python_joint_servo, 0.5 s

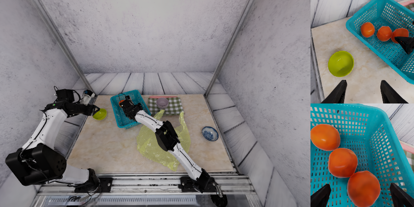R joints 48 149 136 -34 30 12, 501 122 108, 78 11 -62, 29 -93 20, 95. L joints 16 88 82 -47 24 29, 400 353 234, 63 -24 -74, -35 -94 0, 51. Camera -62 -59 804, 66 0 -75, 0 -100 -1
right.servo_j([0.844, 2.609, 2.378, -0.587, 0.525, 0.214])
right.gripper.move(0.095)
left.servo_j([0.287, 1.544, 1.424, -0.827, 0.424, 0.511])
left.gripper.move(0.051)

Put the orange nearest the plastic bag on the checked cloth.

right.servo_j([0.812, 2.730, 2.439, -0.623, 0.497, 0.237])
left.gripper.move(0.050)
